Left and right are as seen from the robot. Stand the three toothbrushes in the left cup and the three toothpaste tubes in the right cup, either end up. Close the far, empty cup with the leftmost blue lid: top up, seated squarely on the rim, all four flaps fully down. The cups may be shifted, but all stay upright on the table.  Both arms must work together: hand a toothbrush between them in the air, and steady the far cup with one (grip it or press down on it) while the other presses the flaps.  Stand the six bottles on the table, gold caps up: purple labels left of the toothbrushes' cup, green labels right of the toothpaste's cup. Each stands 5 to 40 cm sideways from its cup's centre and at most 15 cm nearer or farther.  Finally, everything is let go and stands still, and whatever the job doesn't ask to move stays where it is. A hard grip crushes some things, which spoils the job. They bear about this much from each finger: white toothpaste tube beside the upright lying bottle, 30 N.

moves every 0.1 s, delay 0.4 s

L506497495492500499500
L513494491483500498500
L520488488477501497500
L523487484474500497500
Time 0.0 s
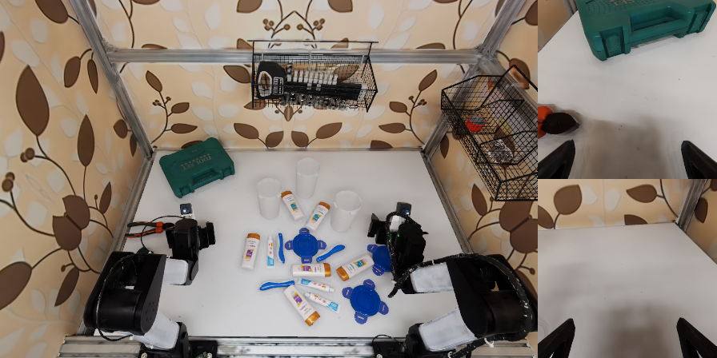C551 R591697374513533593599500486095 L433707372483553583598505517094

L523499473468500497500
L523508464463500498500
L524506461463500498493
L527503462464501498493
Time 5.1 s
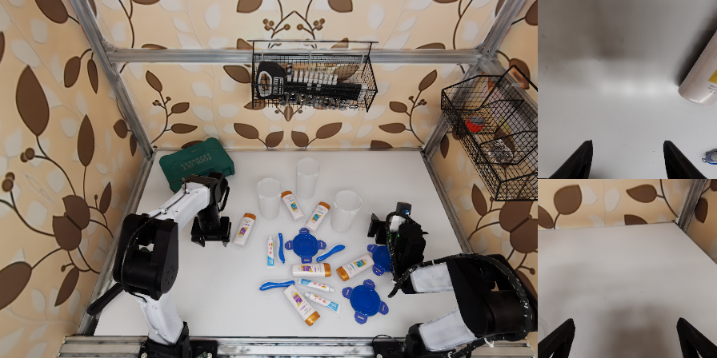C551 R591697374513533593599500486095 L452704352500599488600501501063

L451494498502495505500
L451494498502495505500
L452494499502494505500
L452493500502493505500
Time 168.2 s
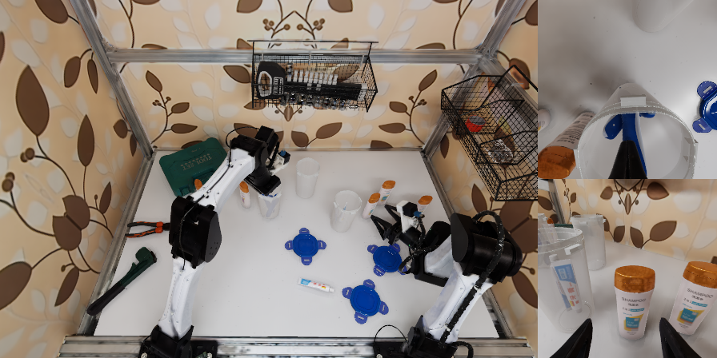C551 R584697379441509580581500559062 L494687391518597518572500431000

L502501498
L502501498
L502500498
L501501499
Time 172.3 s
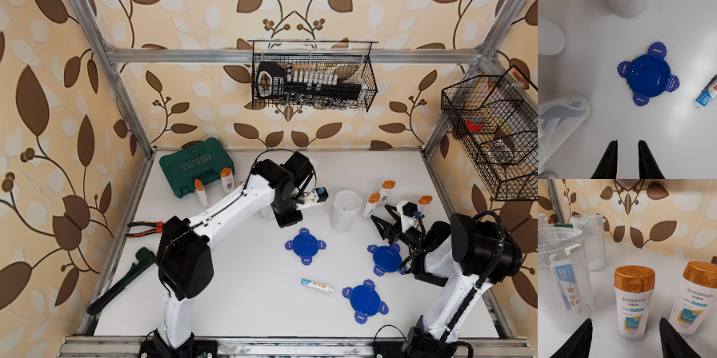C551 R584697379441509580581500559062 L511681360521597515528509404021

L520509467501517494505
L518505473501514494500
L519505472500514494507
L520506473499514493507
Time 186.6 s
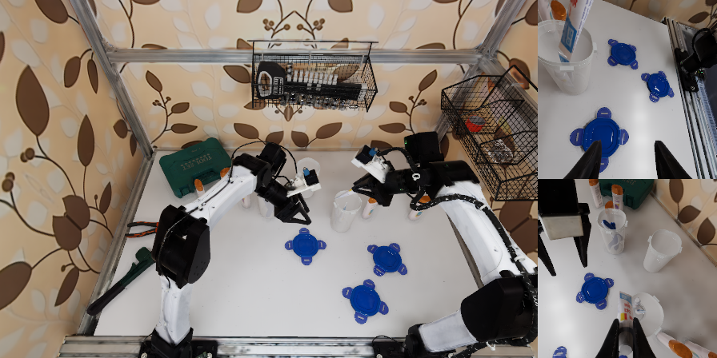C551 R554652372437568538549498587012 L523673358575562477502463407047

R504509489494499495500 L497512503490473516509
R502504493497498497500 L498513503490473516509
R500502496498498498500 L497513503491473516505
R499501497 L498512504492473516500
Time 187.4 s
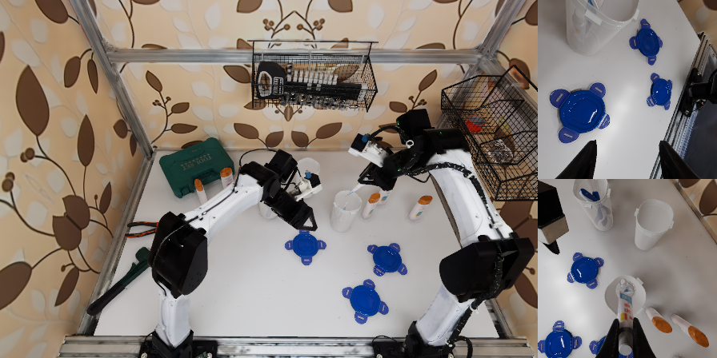C551 R559654378451583529551500586012 L524677354564576487549447431055

L496514504494472517510
L496514505495471517510
L497516507495471517505
L497520508495471518500
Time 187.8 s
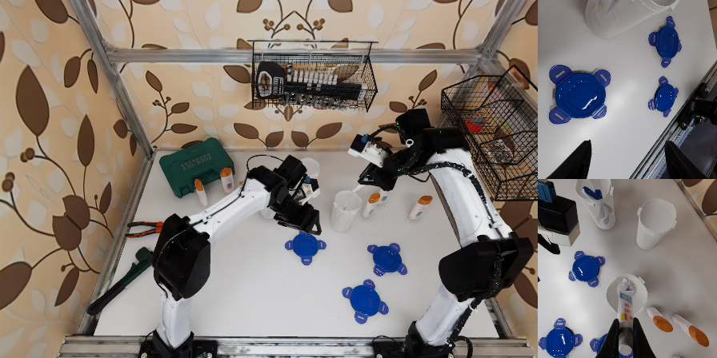C551 R559654377452583527550501587012 L525680351555583491569449449065

L497525508495472518510
L496529508495472519510
L495530508496472519506
L496528510496471518500
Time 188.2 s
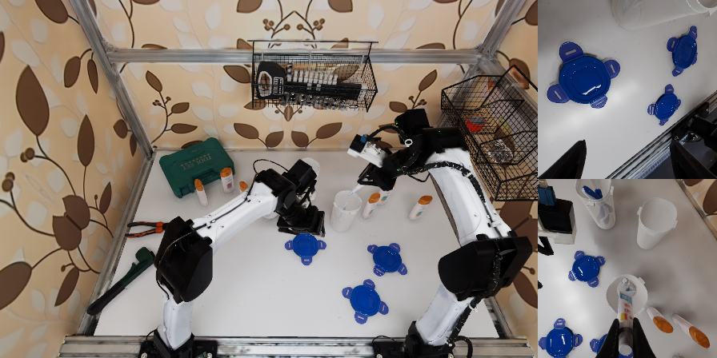C551 R558654377452583527550501587012 L525681350546589496584455471074

L495528511497471517511
L494529512498471517510
L492531512498471517506
L492531513499471517500
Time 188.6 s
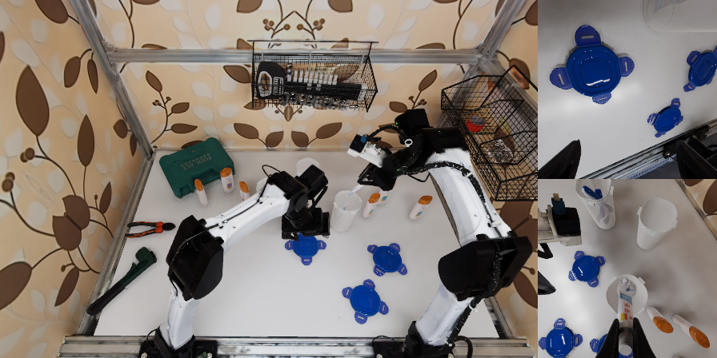C551 R558654377452583527550501587012 L527686349535594498593465494084

L492531514499471516500
L491531515499471516500
L490531515499471516500
L489531515500472515500
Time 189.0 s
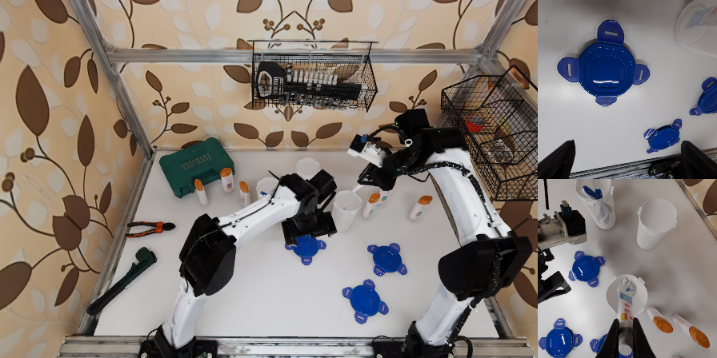C551 R558654377452583527550501587012 L527691350525597499595476519094

L489526512501479513500
L488524511501480513500
L489522512501481512500
L490522512501481512500
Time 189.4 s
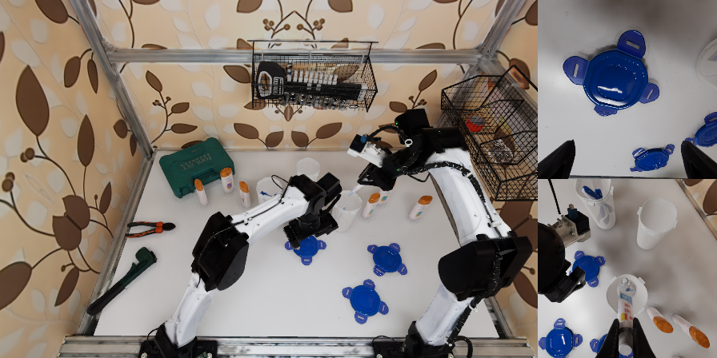C551 R558654377452583527550501587012 L528697353517599500589485543094

L488524511501484512500
L487524509501487511500
L487523509501489511500
L487522510502489510500
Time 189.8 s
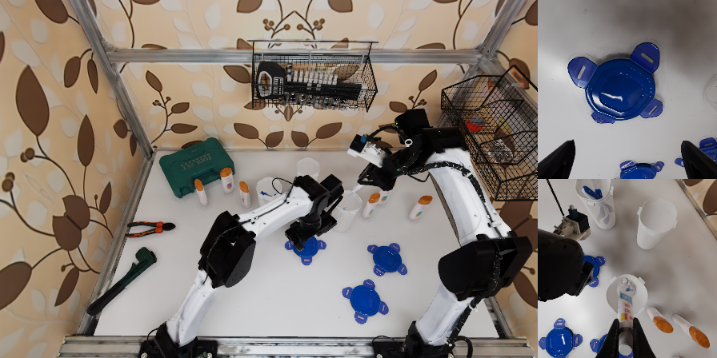C551 R558654377452583527550501587012 L528701355512599500581490558094

L488521509502491510500
L488519508502494509500
L488517508502496509500
L489516508503497509500
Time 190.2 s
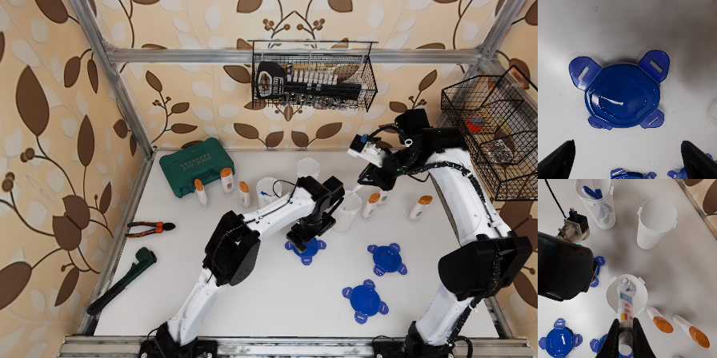C551 R558654377452583527550501587012 L528704356509600499574494567094

L489515508503497509500
L488515507503497509500
L489513506502498508500
L491508504502498505500
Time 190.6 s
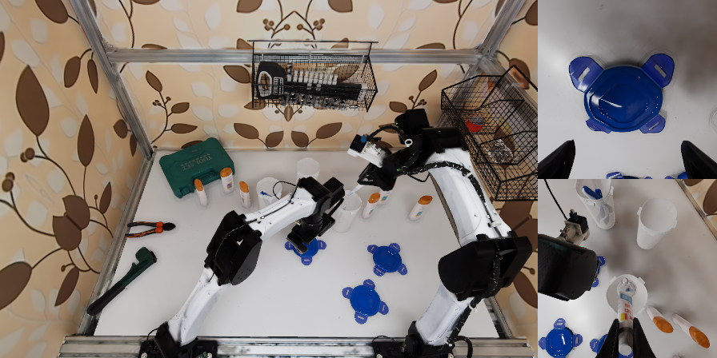C551 R558654377452583527550501587012 L528705356508600498572495569094

L494503503502499503500
L497500502
hold
hold
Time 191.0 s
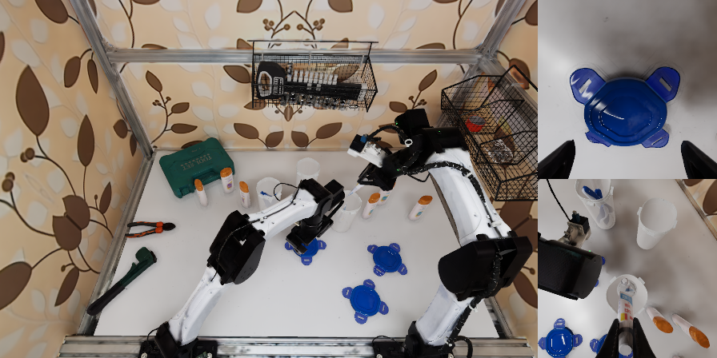C551 R558654377452583527550501587012 L526708357503600500571498571094

hold
hold
L501497500
L502497501
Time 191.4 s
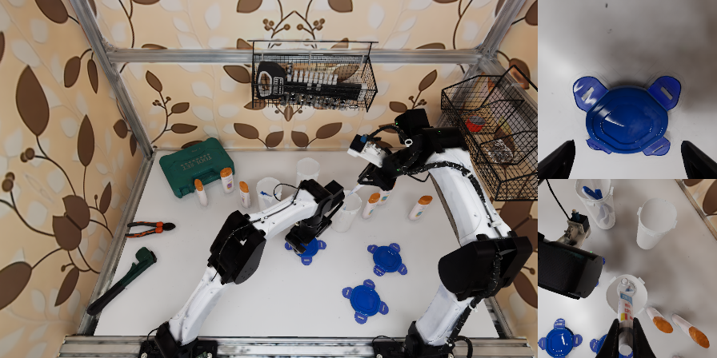C551 R558654377452583527550501587012 L525709358500600501570499571094

L502496500
L502496500
L502496500
L504498502503499495500
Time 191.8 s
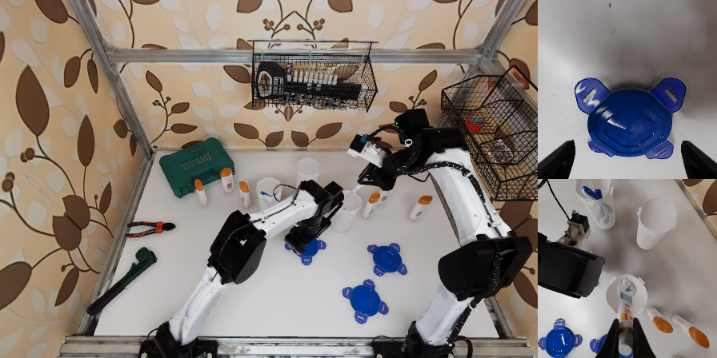C551 R558654377452583527550501587012 L524710358500600501570500571094

L506499504506498492500
L508499506509498489500
R501500500 L511494510510498488500
L513490511509498490500
L512490511507499492500
L509492508504499495500
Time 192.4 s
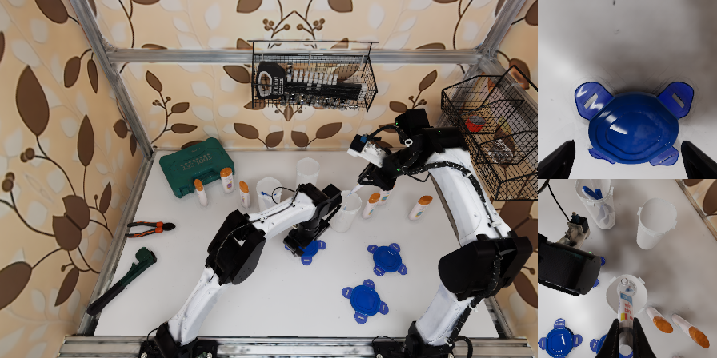C551 R558654377452583527550501587012 L524712357501600502570498572094

L505494504503499497500
L503494503
L502494502
L501495501
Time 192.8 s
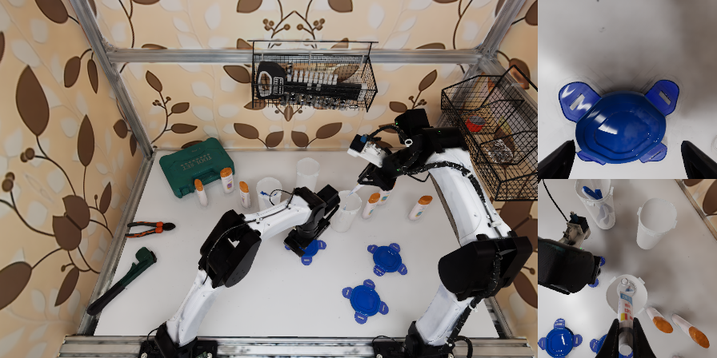C551 R558654377452583527550501587012 L526712359508599509568488572094

L500497500
hold
L499502499
hold
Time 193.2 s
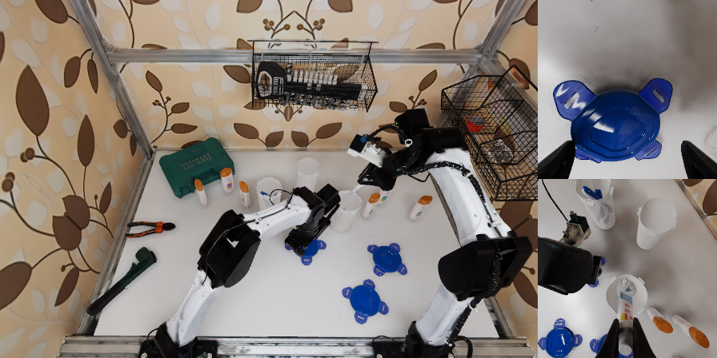C551 R558654377452583527550501587012 L526710359510599510567486572094

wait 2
L499506498502501498500
L498510497505501496500
L496511496506501495500
L499507499507501494500
L505502505505501495500
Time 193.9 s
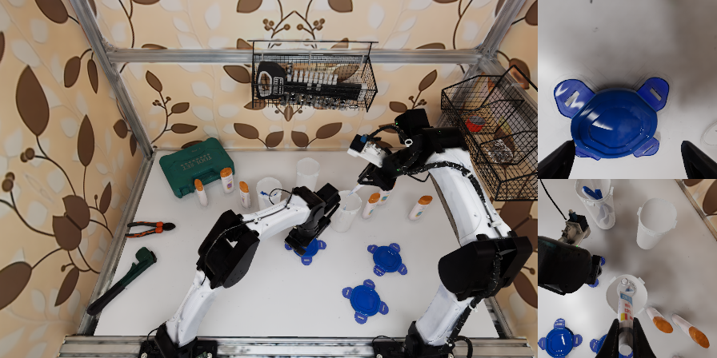C551 R558654377452583527550501587012 L526710359511599511567485573094

L507500506502501497500
L505503505498501502500
L502505502495501505500
L502510501490501510500
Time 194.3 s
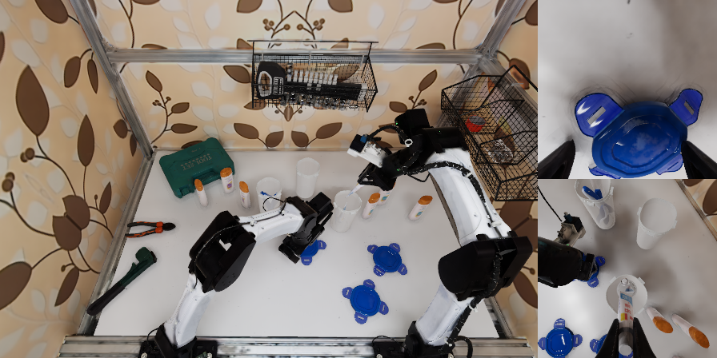C551 R558654377452583527550501587012 L522715356512598513567483572094

L498520497485501514500
L497527495484501515500
L495528493484501514500
L494522493488501510500
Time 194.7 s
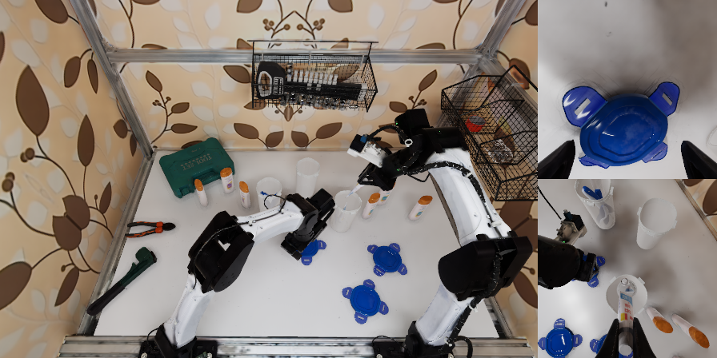C551 R558654377452583527550501587012 L525711359514598515566480572094

L497518495493501505500
L495516494494501503495
L496515494495501503495
L496515494495501503492
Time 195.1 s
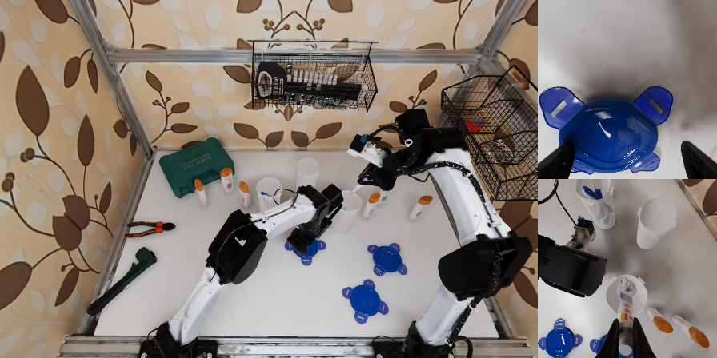C551 R558654377452583527550501587012 L527714361504600507568492573094

L496515494495501503492
L496515494494501503493
L495514493494501503500
R502502498499501498500 L495510493494501503500
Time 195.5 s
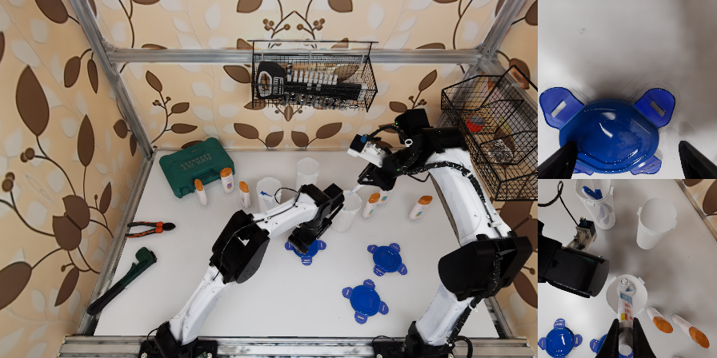C551 R558654377452583527550501587012 L527715361503600506568494573088

R504504497498502497500 L494506493495501503500
R506513498495502489500 L492494492496501503500
R507521500492503482500 L491483493498501501500
R502533504491503480500 L484474491501502500500
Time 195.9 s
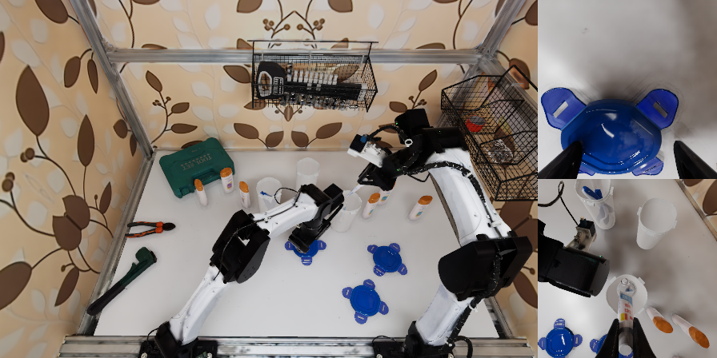C551 R558654377452583527550501587012 L527715361502600504568495573081

R498545511491503482500 L478465488505504500500
R501545510492504486500 L481465491506503499500
R502547509491504487500 L480463497509504497500
R501547508492504487500 L476469498510505498500
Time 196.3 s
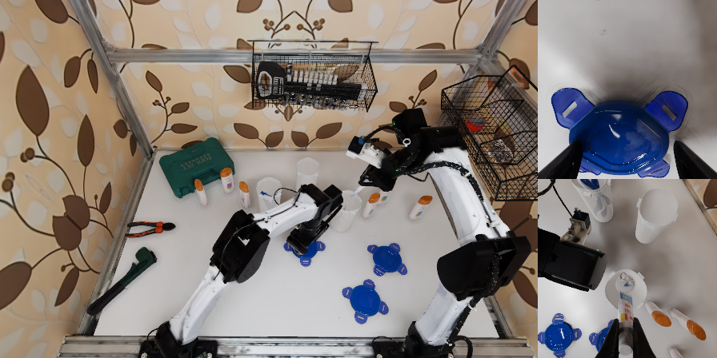C551 R559655377458587526550497587012 L524715358499600501568500573080

R499546507492503488500 L470476495508505500500
R499545505491503489500 L468473500508508499500
R500540504492503490500 L467472503508511499500
R500537504493503490500 L463472503508513500500
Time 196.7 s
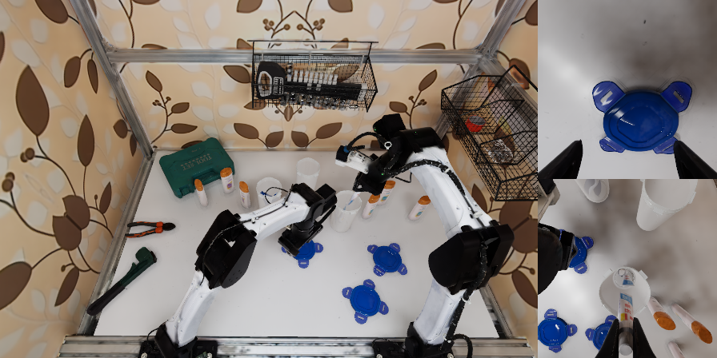C551 R557664378469593521549496587012 L517707354499600503571499571080

R501531502494502492500 L473477503507512500500
R501530502494502492500 L472478502505511500500
R501530501494502492500 L469479501503511500500
R501531501493502492500 L461479499502510501500
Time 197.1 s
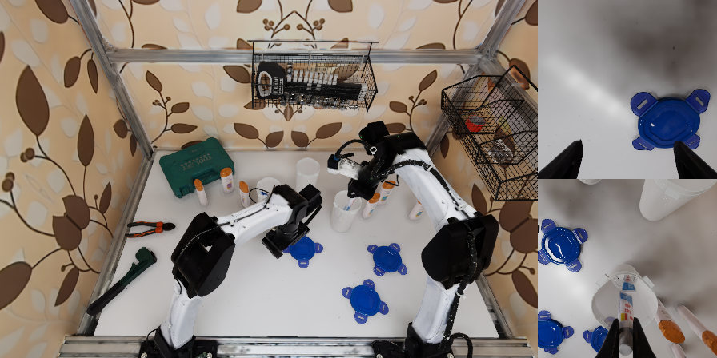C551 R556673379476596516549497587012 L505701351498600506575498566080

R501529500493502493500 L468480499502508501500
R501529499493502493500 L469479497501510500500
R501529499493502493500 L467479497499511501500
R500531498493502492500 L460478495498512501500
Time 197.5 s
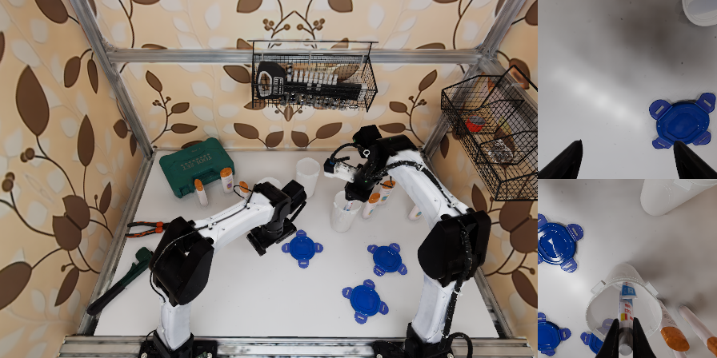C551 R555677380480597515549497587012 L495696351498600509581497559080

R501529498493502493500 L468481496498510500500
R502524497494501494514 L469481493497511499500
R503518497494501495508 L469481493496513499500
R503515497495501496500 L464479492495514499500
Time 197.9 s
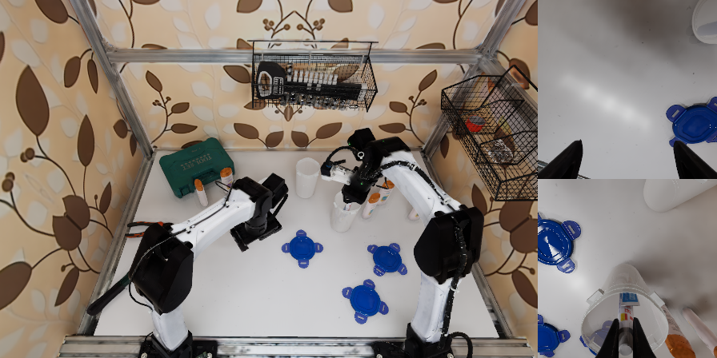C551 R554681380483598512549498587012 L485691351497600509584498554080

R503515497495501496500 L471482493497511499500
R503515496494501496500 L472480495498512498500
R503515495494501495500 L471478497498514498500
R504515493493501495500 L466475499498514497500
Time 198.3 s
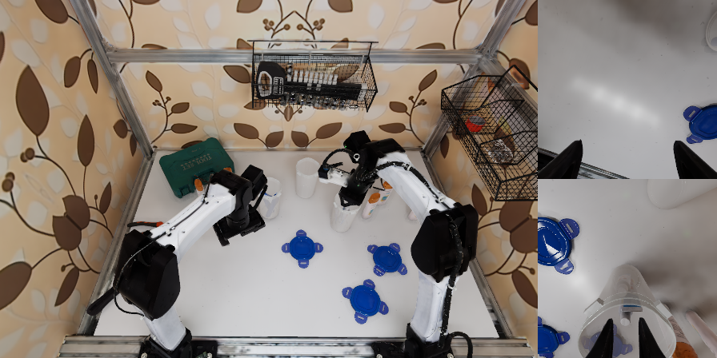C551 R554684380485598510549498587022 L473686351497600505588500547080

R504515493493501495500 L475477501500511497500
R505508491492501495500 L475477500501512497500
R505500489491501495500 L473478501501513497500
R506493489491501495500 L467476502501513497500
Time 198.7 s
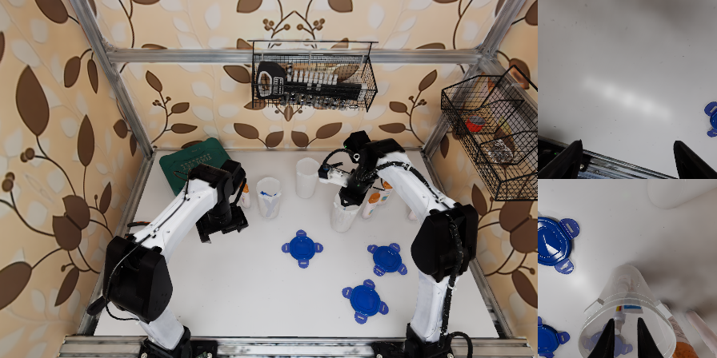C551 R554684380485598510549498587020 L462682350497600500592502540080

R503483498496502496500 L463477503502509498500
R502479505499502497500 L466480500503507498500
R502488505498503496500 L479485498503506498500
R502491507503505497500 L491488498503505498500
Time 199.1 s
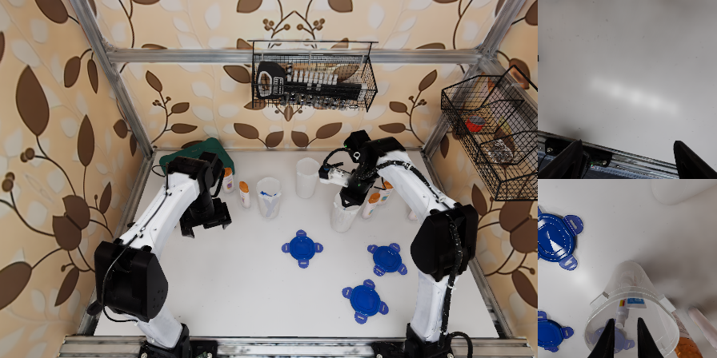C551 R554682379485599508549500587020 L452678351499600498595502532080

R501493508507507498500 L501489500504505498500
R501490509514509500500 L504490502504504498500
R500481508521510502500 L503490503504502499500
R498473508526511504500 L503490503505502499500
